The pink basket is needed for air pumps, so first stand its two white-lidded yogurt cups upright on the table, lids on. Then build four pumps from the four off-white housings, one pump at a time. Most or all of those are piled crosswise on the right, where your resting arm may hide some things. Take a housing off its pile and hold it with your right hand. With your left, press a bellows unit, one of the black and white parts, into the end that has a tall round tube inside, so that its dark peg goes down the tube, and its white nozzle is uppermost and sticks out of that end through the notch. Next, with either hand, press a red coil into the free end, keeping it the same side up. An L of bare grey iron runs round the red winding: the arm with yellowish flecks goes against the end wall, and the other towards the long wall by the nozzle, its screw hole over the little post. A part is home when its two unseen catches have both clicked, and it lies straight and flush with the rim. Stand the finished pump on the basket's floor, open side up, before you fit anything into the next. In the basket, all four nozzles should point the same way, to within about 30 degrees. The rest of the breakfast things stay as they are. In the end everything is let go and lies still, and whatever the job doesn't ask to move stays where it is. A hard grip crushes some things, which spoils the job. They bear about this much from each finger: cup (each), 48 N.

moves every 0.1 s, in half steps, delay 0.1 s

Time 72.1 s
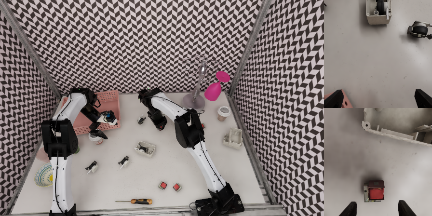C550 R498707396518598506550497414053 L437699378556580478463501407088

R497488505 L500498493
R498490503 L500498493
R500494500 L500498493
R500496500 L499498494
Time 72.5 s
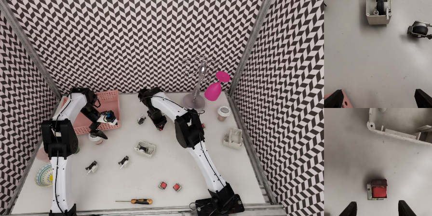C550 R497706396517598508550498414053 L437699378556580478463501407088

L499498494
L500498493
L499498494
R502500497 L499498494
L500498493
L499498494
L499498494
L499494494
L499492494
L497494493
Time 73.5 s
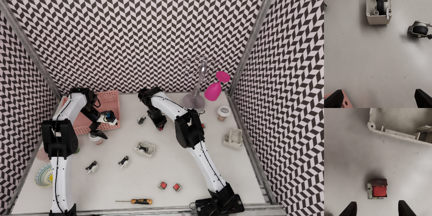C550 R497705396517598508550498414053 L437699378556580478463501407088

L498496492
L498498489
L498498489
L498498489
L498498489
L499498490
L499496490
L499496490
L500498488
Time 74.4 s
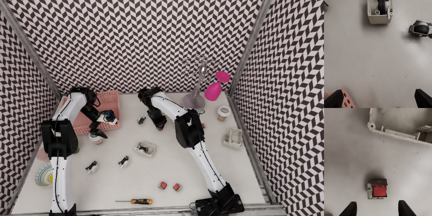C550 R497705396517598508550498414053 L437699379556580479463502407088

L500500486494498498500
L500500486494498498500
L500500486494498498500
L501494491
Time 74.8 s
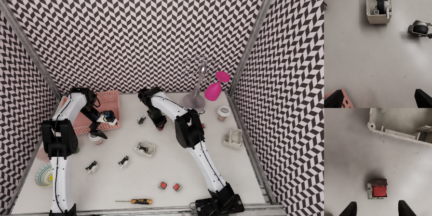C550 R497705396517598508550498414053 L437699378556580479463501407088

L502492494
L502492494
L500490496
L501490498
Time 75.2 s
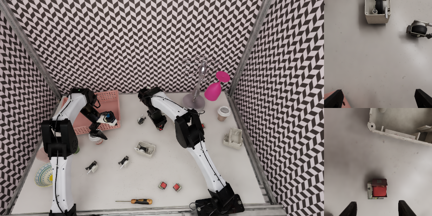C550 R497705396517598508550498414053 L436700377556580477463499407088

L503488499
L503488499
L503488499
L503488499
L503490499
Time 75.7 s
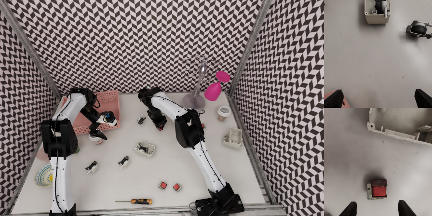C550 R497706396517598508550498414053 L436700377556580477463500407088

L501494498
L501496498
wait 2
R503508502
R509518504
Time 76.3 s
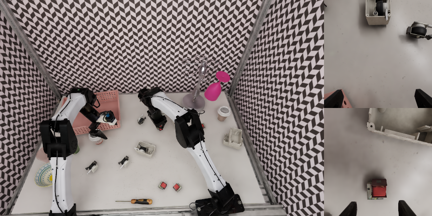C550 R497706396517598508550498414053 L437699377557579478464500407088

R508528505
R502528511
R496520517507500504500 L500500496
R492514516508500505500 L500500496
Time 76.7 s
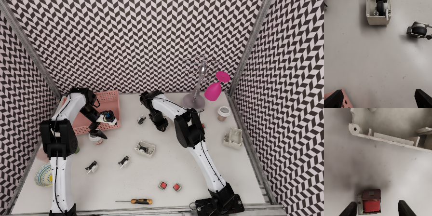C550 R500711395519598505549494413053 L437699378557579479464501407088

R492506516508500505500 L500500496
R494500513507500504500 L500500496
R493492515507500504500 L500500496
R494490513505500503500 L500500496
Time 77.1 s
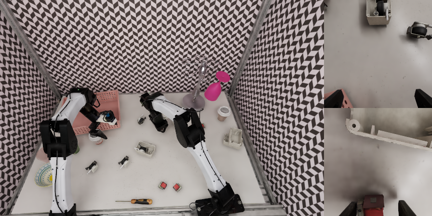C550 R499714396518598506549496413053 L437699378557579479464501407088

R493490510 L500500496
R495490511 L500500496
R495490511 L500500496
R496490509 L500500496
R495492508 L500500496
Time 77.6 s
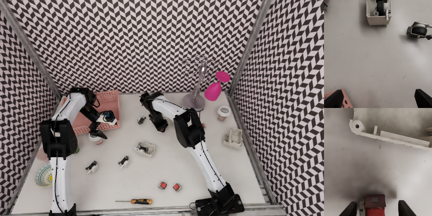C550 R499714396518598506549497413053 L437699378557579479464501407088

R497494505 L500500496
R498496503 L500500496
L500500496
L500500496
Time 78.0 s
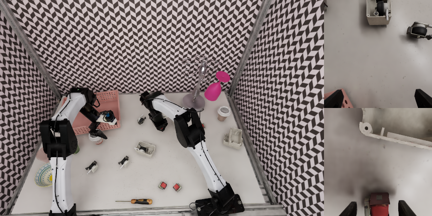C550 R499713397517598508549498413053 L437699378557580479464501407088

L500502496
R501500498500500500460 L500500496
R501500498500498500460 L500500496
R501500498500500500466
R502502497500500500473
